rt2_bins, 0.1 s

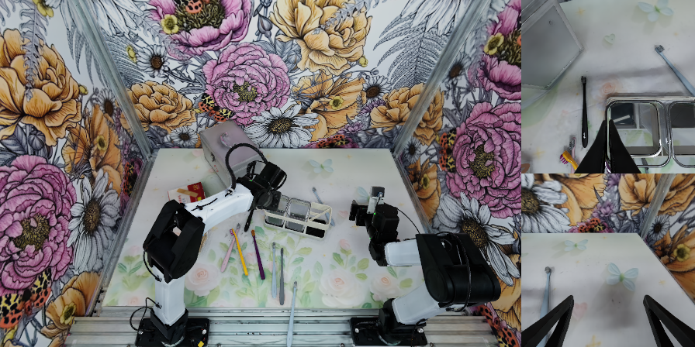R 381 -327 99, 92 -15 -36, -14 -99 7, 93. L 390 30 117, 51 -17 -84, -30 -95 0, 5. Camera -140 55 883, 65 0 -76, 0 -100 0

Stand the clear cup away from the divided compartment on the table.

0 128 128 128 128 128 128 0 128 128 135 128 128 128 255
